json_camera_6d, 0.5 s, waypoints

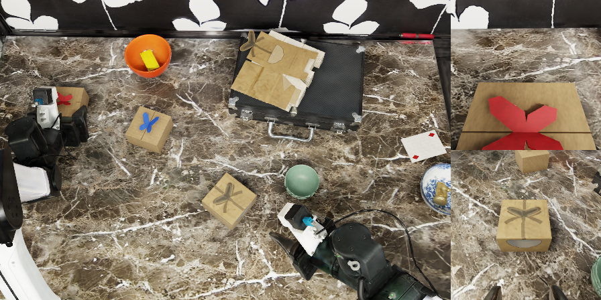R 106 148 839, -67 -31 68, 63 -71 31, 36. L -372 -94 1048, 6 -70 71, 100 4 -5, 78. Camera 939, -2 -40 -92
{"right": {"position": [0.106, 0.148, 0.839], "rotation": [-0.387, -0.633, -0.670, 0.633, -0.711, 0.306], "gripper": 0.036}, "left": {"position": [-0.372, -0.094, 1.048], "rotation": [-0.001, -0.710, -0.704, 0.998, 0.044, -0.046], "gripper": 0.078}}

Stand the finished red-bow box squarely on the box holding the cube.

{"right": {"position": [0.106, 0.148, 0.839], "rotation": [-0.388, -0.632, -0.671, 0.633, -0.712, 0.305], "gripper": 0.036}, "left": {"position": [-0.369, -0.115, 0.990], "rotation": [0.000, -0.713, -0.701, 0.998, 0.048, -0.049], "gripper": 0.075}}
